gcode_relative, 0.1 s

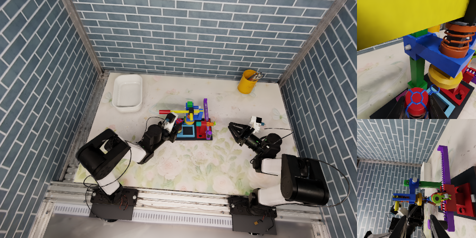R 317 -199 161, 65 76 -4, 8 -11 -99, 31. L 339 53 117, 78 -58 -22, -59 -80 0, 30. Camera -107 35 911, 51 2 -86, 7 -100 2

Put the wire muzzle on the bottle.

T1 G91 G1 X0.0 Y0.0 Z0.0 A0.0 B0.0 C0.0 S30.8
T2 G91 G1 X-1.8 Y1.0 Z-0.8 A0.4 B0.6 C-0.5 S19.9
